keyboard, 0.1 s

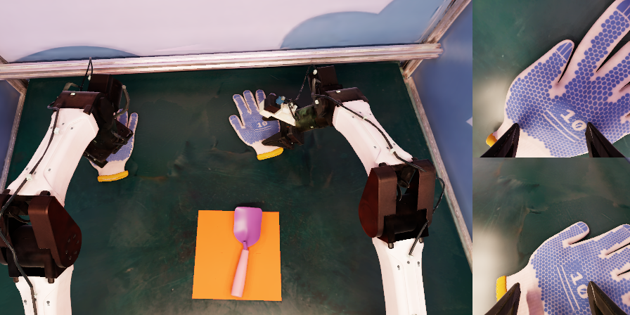R 86 727 385, -79 61 3, 6 3 100, 71. L -325 734 330, -26 96 7, 52 8 85, 71. Camera 760, 0 92 39, 100 0 0

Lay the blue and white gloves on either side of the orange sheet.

-
